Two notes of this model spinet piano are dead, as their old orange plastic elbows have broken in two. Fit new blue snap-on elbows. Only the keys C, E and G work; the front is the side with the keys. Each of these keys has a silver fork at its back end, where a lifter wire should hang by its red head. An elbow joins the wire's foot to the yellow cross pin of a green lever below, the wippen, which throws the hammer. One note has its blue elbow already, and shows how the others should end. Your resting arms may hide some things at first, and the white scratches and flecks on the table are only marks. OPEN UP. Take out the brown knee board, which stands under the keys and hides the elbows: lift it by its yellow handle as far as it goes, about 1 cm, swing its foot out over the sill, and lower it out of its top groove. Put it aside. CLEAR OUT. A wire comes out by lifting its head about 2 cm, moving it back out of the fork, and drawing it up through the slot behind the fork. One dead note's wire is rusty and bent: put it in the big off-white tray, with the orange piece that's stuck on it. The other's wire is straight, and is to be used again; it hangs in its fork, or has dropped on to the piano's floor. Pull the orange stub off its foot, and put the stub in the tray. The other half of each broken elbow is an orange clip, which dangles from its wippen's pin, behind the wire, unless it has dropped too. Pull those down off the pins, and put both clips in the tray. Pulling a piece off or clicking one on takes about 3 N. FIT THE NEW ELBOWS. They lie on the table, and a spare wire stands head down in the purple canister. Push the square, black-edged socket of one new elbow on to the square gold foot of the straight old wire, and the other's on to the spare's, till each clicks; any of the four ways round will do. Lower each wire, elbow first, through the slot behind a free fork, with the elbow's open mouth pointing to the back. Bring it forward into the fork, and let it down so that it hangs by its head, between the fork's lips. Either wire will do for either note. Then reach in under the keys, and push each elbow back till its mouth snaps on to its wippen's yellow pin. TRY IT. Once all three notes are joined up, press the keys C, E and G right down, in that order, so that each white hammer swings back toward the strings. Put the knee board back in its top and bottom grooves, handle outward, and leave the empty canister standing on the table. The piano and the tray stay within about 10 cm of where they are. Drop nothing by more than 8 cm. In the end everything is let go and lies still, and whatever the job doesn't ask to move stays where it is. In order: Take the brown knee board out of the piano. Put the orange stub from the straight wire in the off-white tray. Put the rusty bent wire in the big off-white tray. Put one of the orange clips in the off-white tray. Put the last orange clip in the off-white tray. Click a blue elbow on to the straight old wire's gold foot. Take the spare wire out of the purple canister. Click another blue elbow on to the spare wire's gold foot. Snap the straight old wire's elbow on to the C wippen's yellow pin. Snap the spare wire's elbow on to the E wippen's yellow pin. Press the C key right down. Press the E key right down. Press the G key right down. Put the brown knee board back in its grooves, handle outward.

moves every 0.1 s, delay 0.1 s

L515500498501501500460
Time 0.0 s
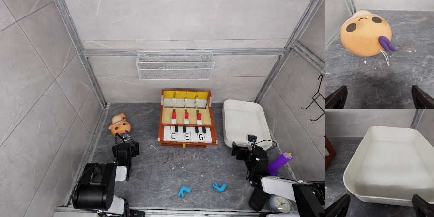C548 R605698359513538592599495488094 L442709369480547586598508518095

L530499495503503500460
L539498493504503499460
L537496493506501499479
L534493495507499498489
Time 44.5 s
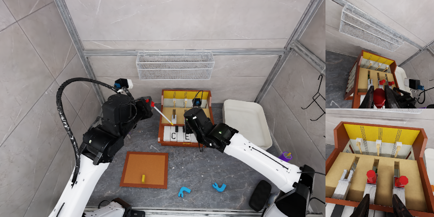C548 R532648365496554584600498506035 L485605356535525590584448482017

R488503506506509500500 L483498492499494495490
R490504505505508500500 L485497492499494495490
R491503506505508500500 L486497493499495496490
R491503505505507500500 L487499493499495496490
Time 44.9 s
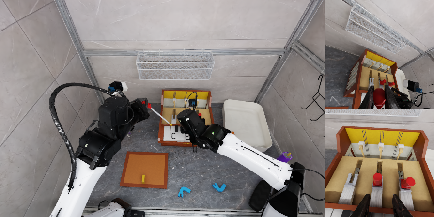C548 R528648366499551586600498502035 L482606354531525592582444488017

R491504505505507499500 L487498493499495496490
R493505504504506499500 L489498494500496497490
R496505504503506499500 L491497496500497498490
R498504504502505500500 L493497497
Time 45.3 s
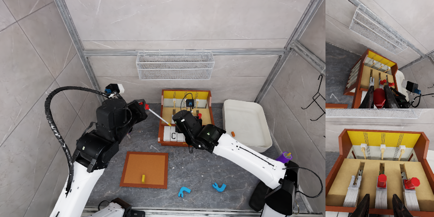C548 R525648366502549587600498499035 L480606353529526592580441491017

R499504504502504500500 L495497498
R499505504502504499500 L495496497
R499506503502504498500 L495496498
R499506503502503499500 L496496498
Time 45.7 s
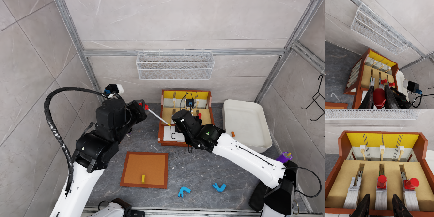C548 R525648367503548587600498497035 L479606353528527592580441493017

R498503502 L497495497
L498496497
L499496498
L500497499
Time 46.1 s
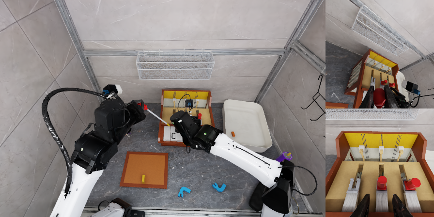C548 R525649367505547588600498495035 L478606352528526593580441493017

R500503499 L500498500
R500504499 L500498500
R500504499 L500498500
R501502499
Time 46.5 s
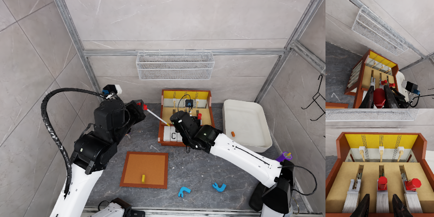C548 R525649368505546588600498495035 L478606352527526593580441493017

hold
hold
hold
hold
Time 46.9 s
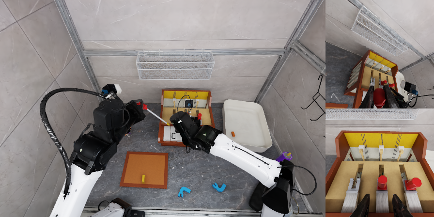C548 R525649367506547588600498495035 L478605352527525593580440493017

hold
R501504508
R502508515
R502510520501499501500
R500510517
R499512517
R497510515
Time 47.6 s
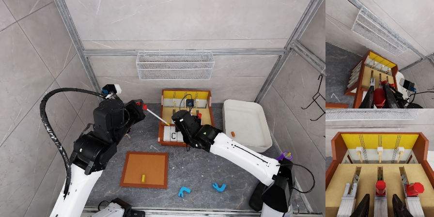C548 R526651371506546589600499494035 L478605352527525593580440493017

R497509514
R499510514
R499510514
R498510513500498500500
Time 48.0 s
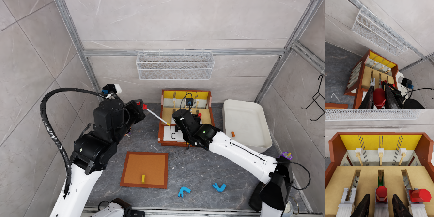C548 R526652374505545589600499495035 L478605352527525593580440493017

R498510513
R498508511
R498506509
R498505506
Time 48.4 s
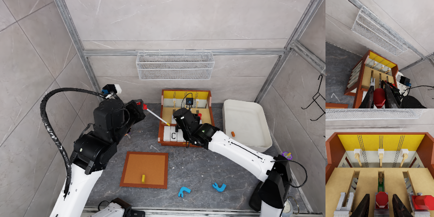C548 R526654376504545589600499495035 L478605352527525593580440493017

R498505505
R498505505
R499505504
R499504503
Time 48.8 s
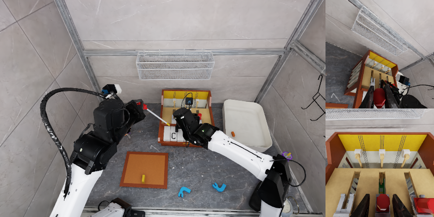C548 R526655377504545589600499496035 L478605352527525593580440493017

hold
hold
hold
R500499500500500500464
